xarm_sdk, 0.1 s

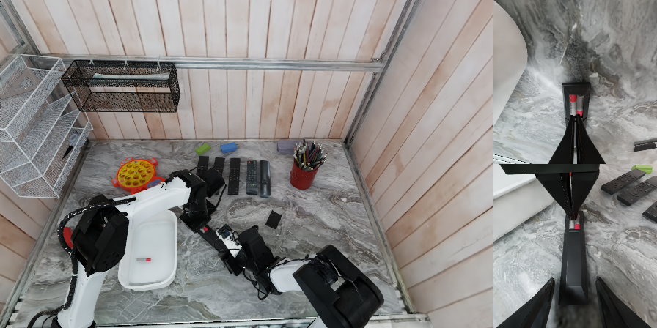R 267 -57 23, 50 59 -63, 76 -65 1, 59. L 339 34 39, 3 -2 -100, 76 -64 3, 3. Camera -86 -97 879, 64 -1 -77, 2 -100 3
right.set_servo_cartesian([267.2, -56.5, 23.1, 179.4, -50.8, 50.2])
right.set_gripper_position(529)
left.set_servo_cartesian([338.9, 34.0, 39.1, 178.1, -0.1, 49.8])
left.set_gripper_position(31)

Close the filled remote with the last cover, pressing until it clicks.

right.set_servo_cartesian([266.0, -57.9, 20.3, 179.6, -50.1, 50.0])
right.set_gripper_position(541)
left.set_servo_cartesian([339.7, 32.2, 52.0, 176.8, -0.2, 49.7])
left.set_gripper_position(26)
